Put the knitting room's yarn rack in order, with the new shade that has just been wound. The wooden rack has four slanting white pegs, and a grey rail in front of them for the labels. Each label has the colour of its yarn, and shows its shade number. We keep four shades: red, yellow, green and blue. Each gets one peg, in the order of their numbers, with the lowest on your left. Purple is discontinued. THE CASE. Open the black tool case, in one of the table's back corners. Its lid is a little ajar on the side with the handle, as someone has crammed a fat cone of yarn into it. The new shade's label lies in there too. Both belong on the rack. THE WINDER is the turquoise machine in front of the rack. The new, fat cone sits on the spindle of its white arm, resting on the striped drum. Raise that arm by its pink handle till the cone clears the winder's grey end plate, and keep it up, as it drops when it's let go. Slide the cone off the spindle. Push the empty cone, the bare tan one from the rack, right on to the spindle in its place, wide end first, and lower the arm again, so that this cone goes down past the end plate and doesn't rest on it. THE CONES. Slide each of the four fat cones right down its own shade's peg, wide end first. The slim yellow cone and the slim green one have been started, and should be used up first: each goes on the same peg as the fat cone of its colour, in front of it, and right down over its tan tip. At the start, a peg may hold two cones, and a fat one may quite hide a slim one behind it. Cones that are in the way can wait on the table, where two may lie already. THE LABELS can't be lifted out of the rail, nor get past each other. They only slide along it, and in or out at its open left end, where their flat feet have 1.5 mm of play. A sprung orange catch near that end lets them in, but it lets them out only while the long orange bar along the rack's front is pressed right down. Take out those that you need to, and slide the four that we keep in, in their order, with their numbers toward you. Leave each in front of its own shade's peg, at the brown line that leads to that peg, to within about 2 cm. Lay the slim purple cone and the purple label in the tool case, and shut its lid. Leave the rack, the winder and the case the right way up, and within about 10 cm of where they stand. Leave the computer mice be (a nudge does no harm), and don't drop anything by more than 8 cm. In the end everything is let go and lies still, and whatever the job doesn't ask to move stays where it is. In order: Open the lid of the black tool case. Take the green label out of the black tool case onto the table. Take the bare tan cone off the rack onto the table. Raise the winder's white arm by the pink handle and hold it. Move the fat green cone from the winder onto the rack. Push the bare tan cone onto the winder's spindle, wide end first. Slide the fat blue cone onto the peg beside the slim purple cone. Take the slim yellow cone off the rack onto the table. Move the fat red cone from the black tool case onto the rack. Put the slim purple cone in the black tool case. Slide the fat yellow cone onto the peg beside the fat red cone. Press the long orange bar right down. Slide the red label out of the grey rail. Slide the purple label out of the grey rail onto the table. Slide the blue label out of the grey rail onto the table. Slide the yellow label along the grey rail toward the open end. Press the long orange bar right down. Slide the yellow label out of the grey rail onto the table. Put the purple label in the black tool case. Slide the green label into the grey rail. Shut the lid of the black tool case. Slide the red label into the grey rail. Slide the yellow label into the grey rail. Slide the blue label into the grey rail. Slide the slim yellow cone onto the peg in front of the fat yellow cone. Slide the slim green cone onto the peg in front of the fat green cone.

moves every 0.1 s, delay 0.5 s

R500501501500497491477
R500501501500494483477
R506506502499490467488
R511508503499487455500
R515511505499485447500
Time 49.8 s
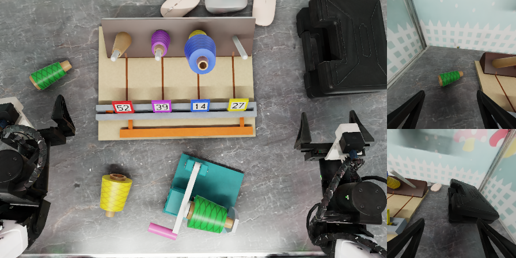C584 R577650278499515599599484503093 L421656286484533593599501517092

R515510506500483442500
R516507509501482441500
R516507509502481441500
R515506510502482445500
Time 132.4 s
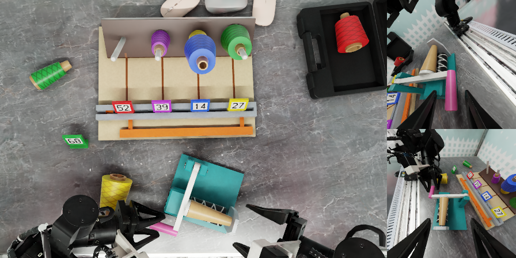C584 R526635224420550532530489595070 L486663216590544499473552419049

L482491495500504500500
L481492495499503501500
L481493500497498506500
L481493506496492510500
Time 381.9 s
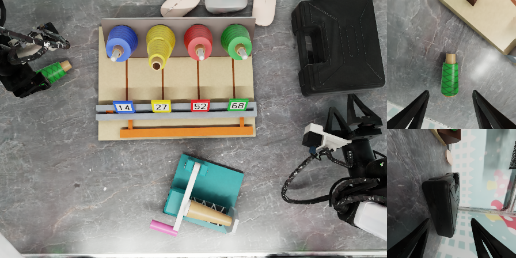C584 R592662286488524596506403525072 L417665304510599510556503417076

L505531507
L504528505500500500500
L503519505
L502513507
L502511505
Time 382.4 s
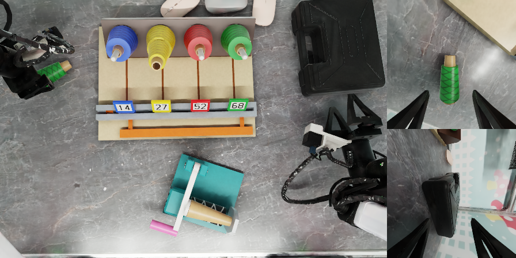C584 R592662286488524596506403525072 L418670305510599511554504416076

L501511504
L501511503499500500460
L501511503499500500460
L501510503499500500460
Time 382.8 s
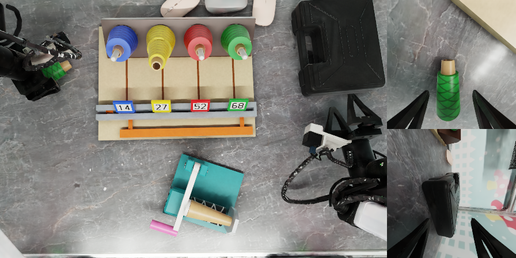C584 R592662286488524596506403525072 L418674304510599511554504416076

L501507503499500500460
L501507503500500500460
L501507502500500500460
L501507500
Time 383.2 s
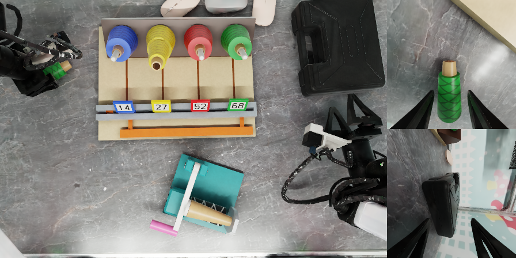C584 R592662286488524596506403525072 L418675305510599511554504416041

R494503497496501504500 L501503498498500500490
R488506494492502509500 L501499496
R471498490487502517492 L502488497
R454490487484501523492 L502477498
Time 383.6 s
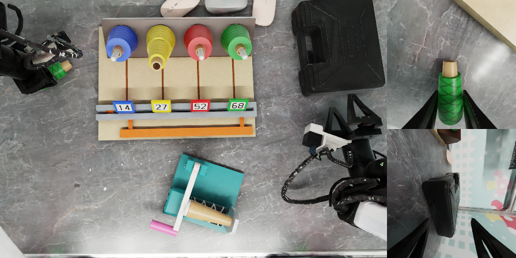C584 R592662286488524596506403525072 L419675305510599510554504416041

R445481485482500527495 L503470503504501499490
R445484482479501530500 L502464505509501498490
R448488480474503532500 L506456499518503495490
R448486481472503533500 L512446495527505492490
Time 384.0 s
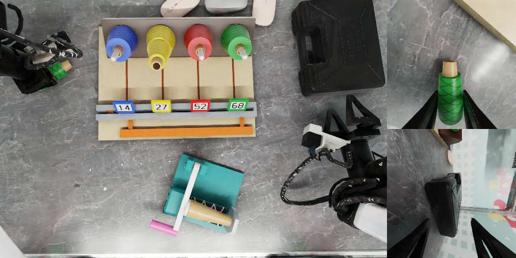C584 R589663285488528595512405529069 L419675305510599510553503416041

R447479481469505535500 L522431486535508488490
R445476479466505537500 L530419489542510486490
R442474477461507538500 L542410487549513483490
R440473474458508538500 L553407484553515480490
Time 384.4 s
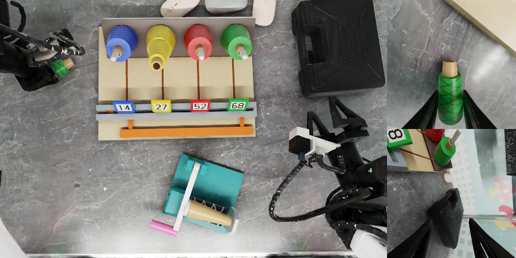C584 R569650281475533591531414540064 L420675306511599512553505415041

R440473475455509536500 L563411483554518477490
R441474476453510534500 L568413485554519476490
R446484484453510528500 L570421492550519476490
R448491488455510524500 L569427495546518476490
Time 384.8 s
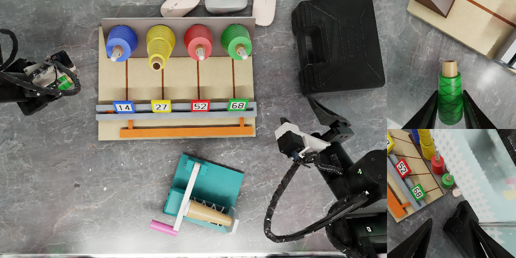C584 R550636278461544581555441559064 L428664293523591534548520415041

R457505495463508517500 L567433502542516477490
R464512501472506512500 L564436504539515477490
R476516502482503507500 L565440508536514477490
R483513502490501504500 L566448509533514478490
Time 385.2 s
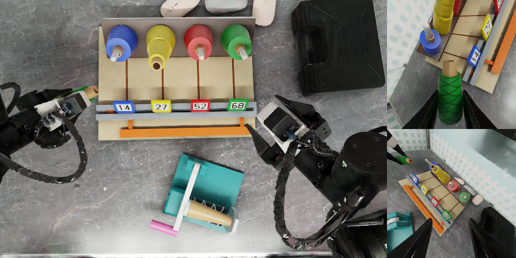C584 R530621274447556564570486570064 L448651283547564561539547421041

R489504499496499503500 L570458509528513479490
R492497499499498503500 L573460508526513479490
R493495499 L566456508523510481490
R493495499 L557449508521507482490
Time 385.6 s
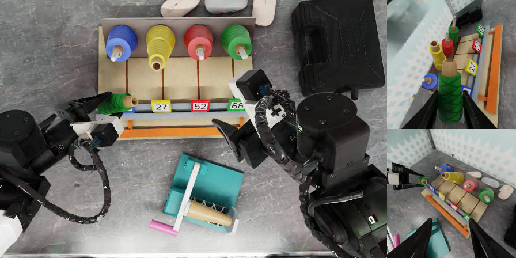C584 R518624276444567549575515564064 L471644282568535565535562430041

R493495499 L537447506517503486490
R494495499 L523452506514501489490
R494495500 L508459507510498491490
R495495500 L500465508508497493490
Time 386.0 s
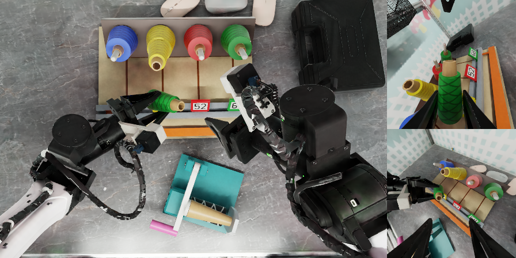C584 R517627276444568547575518563064 L495650282582518554530566431041

R497496500 L497468508507496494490
R499497500 L497468508507497494490
R500498501 L497468508507497494490
L497469508506497494490
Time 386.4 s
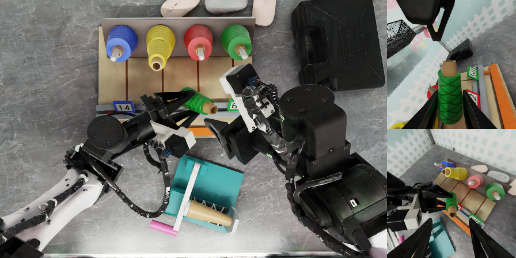C584 R516626276443568546575519564064 L507645281587507549530570436041

L497471507506497495490
L496476505505497496490
L497480502504498497490
L498484501503499498490
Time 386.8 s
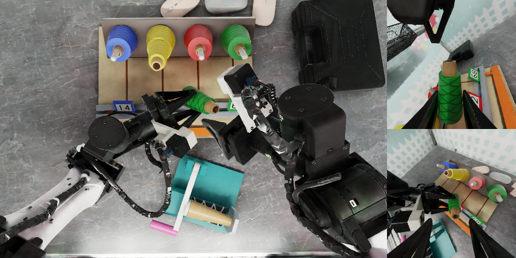C584 R515626276442567546574520565064 L507644282587506550531570436041

L499492500
hold
L500503500
L500503500
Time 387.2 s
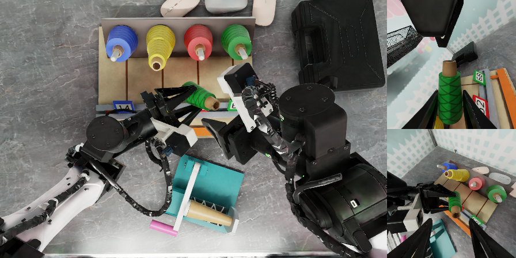C584 R515625276442567546574520565064 L507640283586501552535572440041

L500503500
L499503500
L500503500
L500503500
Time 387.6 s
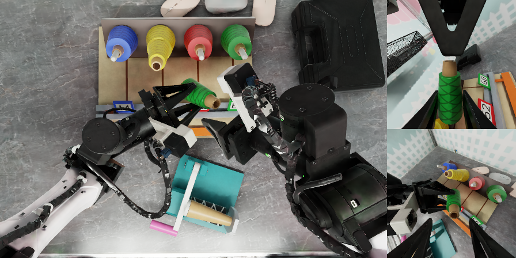C584 R515625276442567546574520565064 L507637283586499552536572441041

L500503500
L500503500
L500503500
R499502503 L500503500
R498503506 L500502500
R495509512500501499500
R491513517
R488517518
R486518516
R488514511
R492510507500501500500
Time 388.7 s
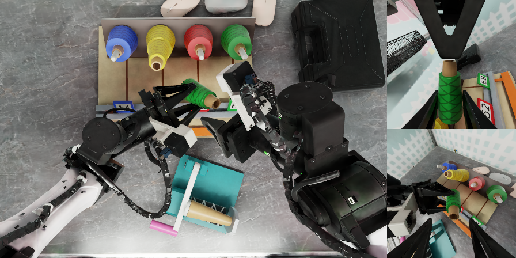C584 R515626277442567546574520565064 L507637283586500552536572441041

R496505504
R499504502
R500502501
hold
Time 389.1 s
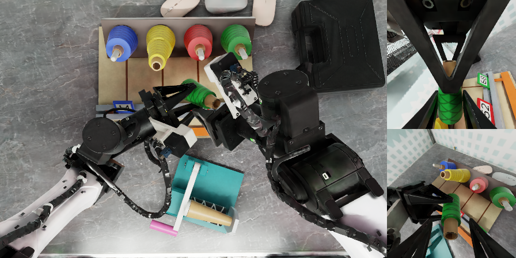C584 R511632281442568545574520565064 L507637283586500552536572441041

R500501500501501499460
R500501500501501499460
R500501500500501499460
R499501499500500500465
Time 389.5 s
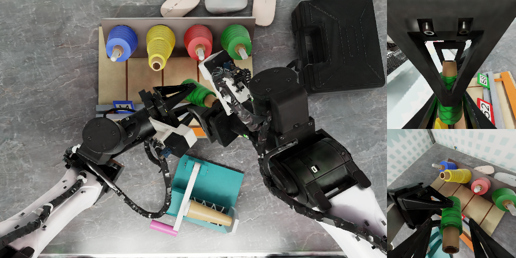C584 R509634283442568545574520565064 L507637283586500552536572441041

R499501499500500500465
R500501499500500500465
hold
hold
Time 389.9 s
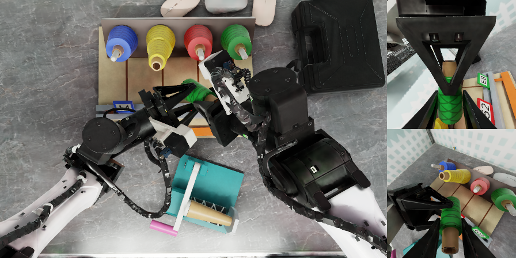C584 R509634283443568545574520564036 L507637283586500552536572441041

hold
hold
L500501500500500500521
L500501500500500500521
L500501500500500500519
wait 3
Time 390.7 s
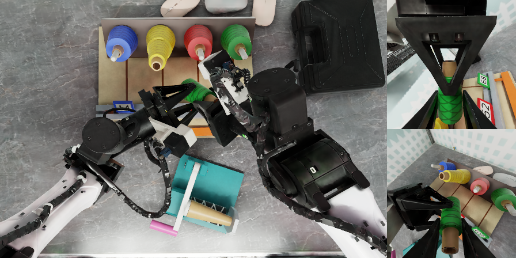C584 R509634283443568546574519564036 L506637283585500552536572441041

hold
hold
L497500497
L494500495501501500500
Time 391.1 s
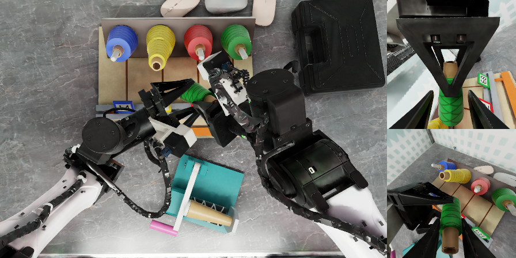C584 R509634283443568546574520564036 L506637283585500552536572441060

L485500490
L477499485
L472495482
L472488481503502498500
R514500502499506493490 L479487485503503498500
R528501505499513486490 L485490488503502499500
R550490511501523476490 L493493491502502499500
R567475517505530469490 L497495492
